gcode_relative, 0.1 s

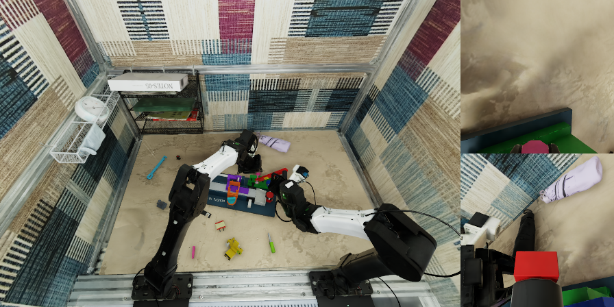R 358 -117 140, 94 12 -31, -14 -69 -70, 16. L 431 -59 76, 14 -54 -83, -20 -84 51, 18. Camera -109 69 863, 63 0 -78, -2 -100 -1

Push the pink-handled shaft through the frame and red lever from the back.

T1 G91 G1 X0.0 Y0.0 Z0.0 A0.0 B0.0 C0.0 S10.5
T2 G91 G1 X-0.1 Y-0.4 Z-0.2 A-0.2 B-0.1 C0.0 S12.0
